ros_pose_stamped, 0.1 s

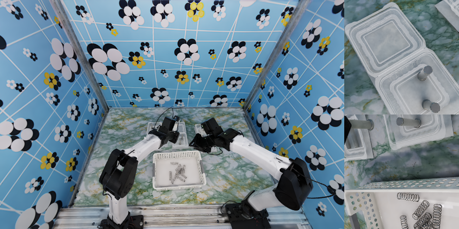R 304 -78 170, 29 49 -82, -24 -79 -56, 30. L 422 15 127, 55 -38 -75, -57 -82 0, 11. Camera -74 84 878, 66 -7 -75, -10 -99 1
right_pose: {position: {x: 0.3038, y: -0.0778, z: 0.1698}, orientation: {x: -0.941, y: 0.160, z: -0.109, w: 0.279}}
right_gripper: {position: 0.0302}
left_pose: {position: {x: 0.4216, y: 0.0151, z: 0.1272}, orientation: {x: 0.892, y: -0.279, z: 0.339, w: 0.105}}
left_gripper: {position: 0.0108}

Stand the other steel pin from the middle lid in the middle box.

right_pose: {position: {x: 0.3038, y: -0.0777, z: 0.1698}, orientation: {x: -0.941, y: 0.161, z: -0.108, w: 0.278}}
right_gripper: {position: 0.0314}
left_pose: {position: {x: 0.4428, y: 0.0001, z: 0.1094}, orientation: {x: 0.885, y: -0.277, z: 0.358, w: 0.109}}
left_gripper: {position: 0.0000}
